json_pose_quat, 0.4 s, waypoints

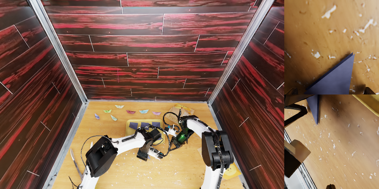R 260 -156 78, -41 60 -69, 43 -54 -73, 0. L 251 3 18, 4 -1 -100, -94 33 -4, 68. Camera -57 -1 888, 70 4 -71, 4 -100 -1
{"right": {"position": [0.260, -0.156, 0.078], "rotation": [0.380, -0.871, -0.293, 0.107], "gripper": 0.000}, "left": {"position": [0.251, 0.003, 0.018], "rotation": [0.013, -0.577, 0.816, -0.012], "gripper": 0.068}}

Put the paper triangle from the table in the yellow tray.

{"right": {"rotation": [0.380, -0.870, -0.293, 0.107]}, "left": {"position": [0.252, 0.003, 0.011], "rotation": [0.015, -0.577, 0.816, -0.006]}}
